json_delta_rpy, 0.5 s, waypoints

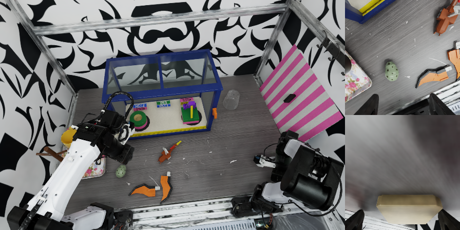R 109 -462 16, -23 -29 -93, 83 -56 -3, 94. L 217 213 180, 15 -10 -98, -51 -86 1, 61. Camera -93 30 889, 56 -4 -83, -10 -99 -3

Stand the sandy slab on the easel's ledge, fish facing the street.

{"right": {"position": {"x": 5.7, "y": -5.1, "z": -0.7}, "rotation": {"roll": -1.0, "pitch": -1.0, "yaw": 0.5}}, "left": {"position": {"x": -0.2, "y": -0.2, "z": -0.1}, "rotation": {"roll": 0.0, "pitch": 0.0, "yaw": -0.1}}}
